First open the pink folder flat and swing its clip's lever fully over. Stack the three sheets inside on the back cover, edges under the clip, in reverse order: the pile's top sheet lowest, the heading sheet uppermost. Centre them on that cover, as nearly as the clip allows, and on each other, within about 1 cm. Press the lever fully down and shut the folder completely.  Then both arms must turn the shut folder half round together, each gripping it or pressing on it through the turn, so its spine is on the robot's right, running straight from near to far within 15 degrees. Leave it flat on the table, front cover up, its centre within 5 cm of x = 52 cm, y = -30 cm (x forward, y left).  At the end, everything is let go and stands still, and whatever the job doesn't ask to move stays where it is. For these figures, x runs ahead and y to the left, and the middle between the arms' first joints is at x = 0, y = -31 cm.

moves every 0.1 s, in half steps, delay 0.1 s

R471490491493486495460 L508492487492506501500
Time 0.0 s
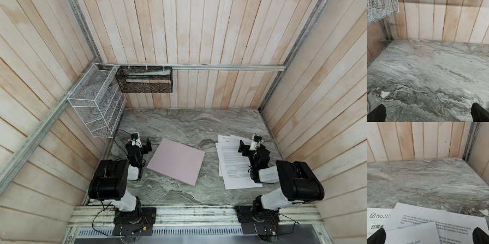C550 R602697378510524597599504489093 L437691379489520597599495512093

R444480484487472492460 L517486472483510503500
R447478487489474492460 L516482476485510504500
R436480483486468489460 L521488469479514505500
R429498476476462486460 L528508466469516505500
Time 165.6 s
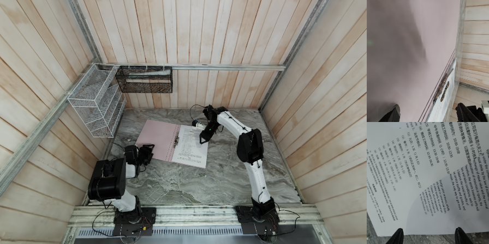C550 R531705383463592487552532579053 L451706372539546580520411541063

R462454546494552537488 L497516491492498501500
R461456548494552537488 L497516491492498501500
R461456548494550537488 L497516491492498501500
R460450554495550540491 L497516491492498501500
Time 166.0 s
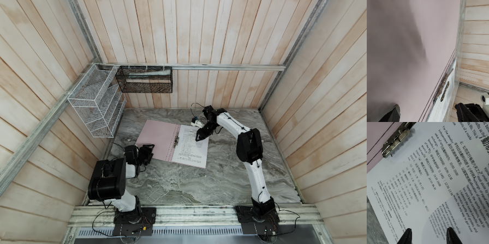C550 R523706385448585489562546563035 L451706372539546580520411541063

R460446556497550540495 L495516491492498501500
R458442558497550540500 L497516491492498501500
R455434561501550541500 L497516491492498501500
R454426567505550543500 L497516491492498501500
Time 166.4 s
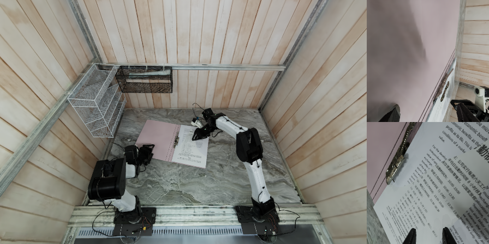C550 R517710388436576494567560543028 L451706372539546580520411541063

R452420569507550544500 L495516491492498501500
R448408568508550546500 L497516491492498501500
R443398572510550546500 L497516491492498501500
R444402570512550547500 L497516491492498501500
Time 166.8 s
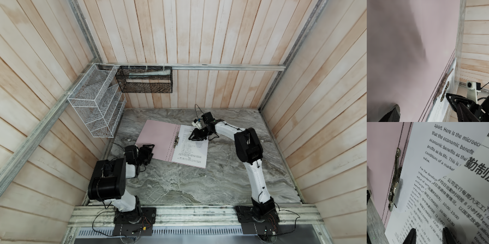C550 R510714392426567504566572521028 L451706372539546580520411541063

R445408572511550544500 L497516491492498501500
R454420569511550544500 L497516491492498501500
R460432566509552542500 L497516491492498501500
R473444566513542533500 L497516491492498501500
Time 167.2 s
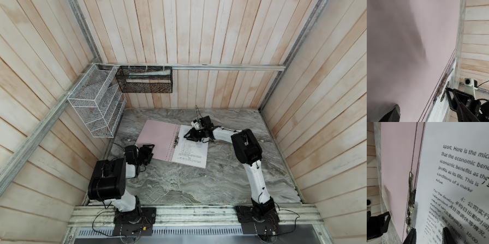C550 R502713396418554517556583504028 L451706372539546580520411541063

R481454564515532521500 L497516491492498501500
R488464559516522513500 L497516491492498501500
R495470554517518509500 L495516491492498501500
R500470547515514505500 L497516491492498501500
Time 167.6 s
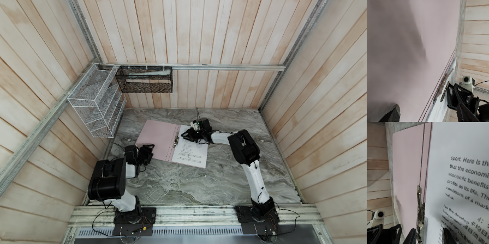C550 R497713399415546525547588498027 L451706372539546580520411541063

R503476545514514502500 L497516491492498501500
R503480541512514500500 L497516491492498501500
R504482539512514500500 L497516491492498501500
R504488539510514500500 L497516491492498501500
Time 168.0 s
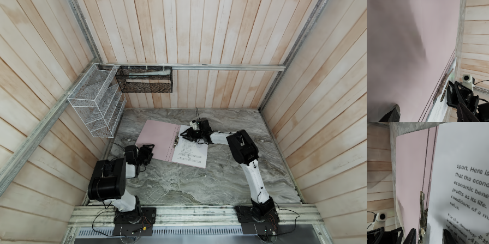C550 R496713400414543526545589500027 L451706372539546580520411541063

R504494537511514498500 L497516491492498501500
R504494537509514497500 L495516491492498501500
R509494534507514495500 L497516491492498501500
R511494532507514495500 L497516491492498501500
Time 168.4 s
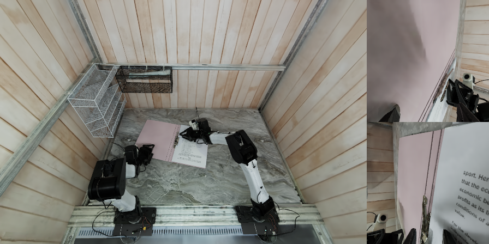C550 R494713401413541527544590502027 L451706372539546580520411541063

R513494531505514495500 L497516491492498501500
R513494531505514495500 L497516491492498501500
R513494531505514495500 L497516491492498501500
R513494529505514495500 L495516491492498501500
R514496525505512495500 L497516491492498501500
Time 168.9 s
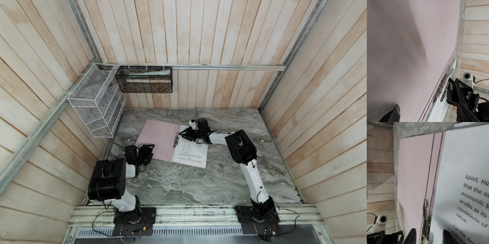C550 R494713402414541528544590502027 L451706372539546580520411541063

R515496521503510496500 L497516491492498501500
R511496516503508496500 L497516491492498501500
R507496509 L497516491492498501500
R505496505 L497516491492498501500
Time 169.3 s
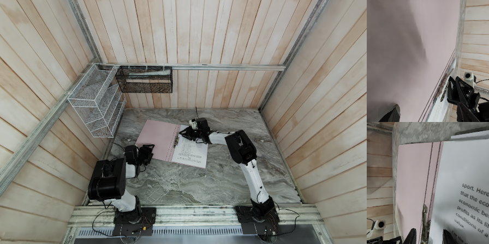C550 R494713404415543532546589502027 L451706372539546580520411541063

R506496503 L497516491492498501500
R504496501 L497516491492498501500
R504496501 L497516491492498501500
R504496501 L497516491492498501500
R504496501 L495516491492498501500
R504496501 L497516491492498501500
R504496501 L497516491492498501500
R504496501 L495516491492498501500
R504496501 L495516491492498501500
R502496500 L497516491492498501500
R502498500 L497516491492498501500
R485496506498502498500 L495516491492498501500
R470496509497504493500 L495516491492498501500
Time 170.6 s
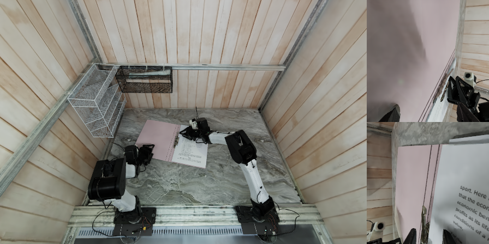C550 R495713404416543533546589501027 L451706372539546580520411541063

R468496511497504493500 L497516491492498501500
R460498508 L497516491492498501500
R453498502503496505500 L497516491492498501500
R445496499503494507500 L497516491492498501500
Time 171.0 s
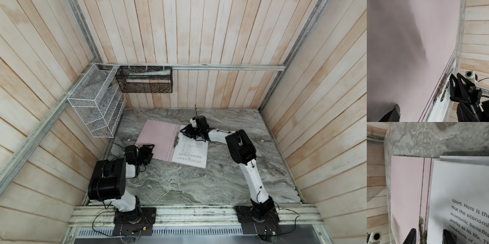C550 R496713408421549537552586496027 L451706372539546580520411541063

R442496494503492509500 L497516491492498501500
R445498491503490509500 L497516491492498501500
R445498489503490509500 L497516491492498501500
R445498489503490509500 L495516491492498501500
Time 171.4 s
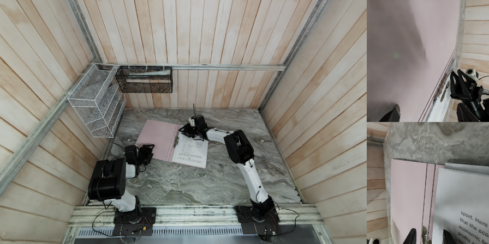C550 R493713410422550538552585495027 L451706372539546580520411541063

R447498487503490509500 L495516491492498501500
R445500487502488511500 L497516491492498501500
R445500487502488511500 L497516491492498501500
R447500487502488511500 L497516491492498501500
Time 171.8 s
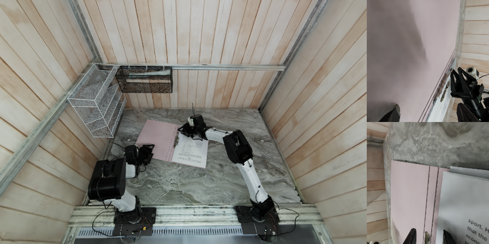C550 R491713411422550538552585495027 L451706372539546580520411541063

R452502482503488509500 L497516491492498501500
R455502480503488509500 L495516491492498501500
R457500479503488509500 L497516491492498501500
R457500481503488509500 L497516491492498501500
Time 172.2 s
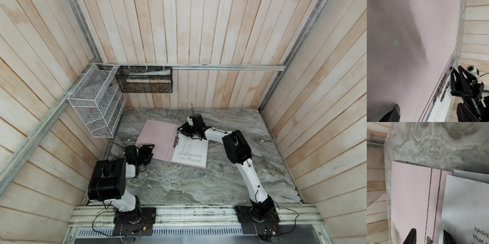C550 R491713412422550538552585495027 L451706372539546580520411541063

R457500481503488509500 L497516491492498501500
R461502481503490509500 L495516491492498501500
R472498485501492508500 L497516491492498501500
R487494492501494506500 L497516491492498501500
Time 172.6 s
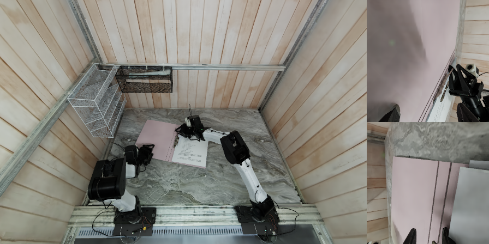C550 R486714410420548536551586498027 L451706372539546580520411541063

R498494498 L497516491492498501500
R500494500 L495516491492498501500
R502494502 L497516491492498501500
R502496502 L497516491492498501500
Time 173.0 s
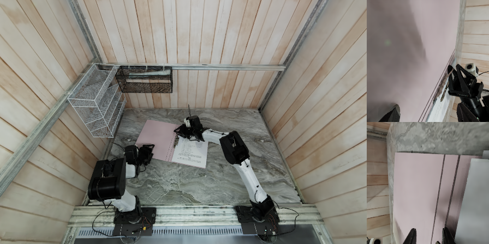C550 R485714409419547535550587498027 L451706372539546580520411541063

R501496504 L497516491492498501500
R503496505 L497516491492498501500
R503496505 L497516491492498501500
R503496505 L497516491492498501500
R502496502 L497516491492498501500
R500496502 L495516491492498501500
R500496502502502500494 L497516491492498501500
R500496502502502500494 L497516491492498501500
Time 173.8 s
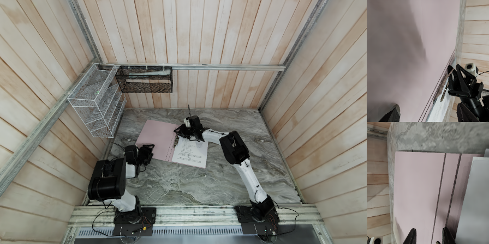C550 R485714409418547534549587499026 L451706372539546580520411541063

R502496502502502500488 L495516491492498501500
R501496504502502500488 L497516491492498501500
R501494504502502500490 L497516491492498501500
R499494504502502500493 L497516491492498501500
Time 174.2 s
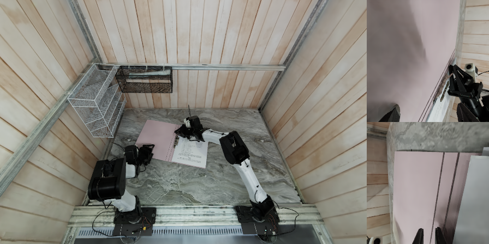C550 R485715409419547534549587498011 L451706372539546580520411541063

R499492504502502500494 L495516491492498501500
R497488504502500502495 L497516491492498501500
R497482504501500504495 L499514492492500501500
R497484504501500504495 L499514492494500501500
